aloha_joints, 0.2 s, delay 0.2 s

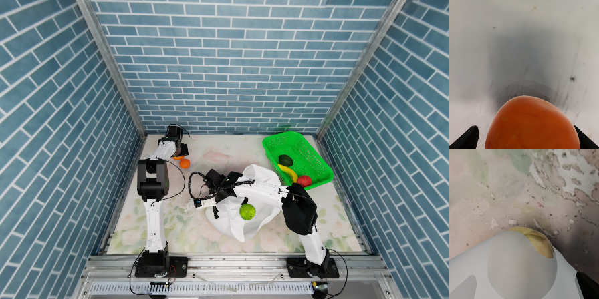R joints 56 122 97 -52 -12 -46, 226 99 57, -6 30 -95, 97 23 1, 94. L joints 1 134 108 -36 -8 -13, 561 331 40, 46 14 -88, 27 -96 -1, 87. Camera -111 74 889, 64 -2 -77, 0 -100 2
[0.011, 2.337, 1.880, -0.631, -0.133, -0.226, 0.92, 0.986, 2.138, 1.701, -0.915, -0.212, -0.802, 0.99]

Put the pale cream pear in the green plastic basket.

[0.011, 2.337, 1.880, -0.631, -0.133, -0.226, 0.93, 0.999, 2.165, 1.651, -0.825, -0.234, -0.783, 1.00]
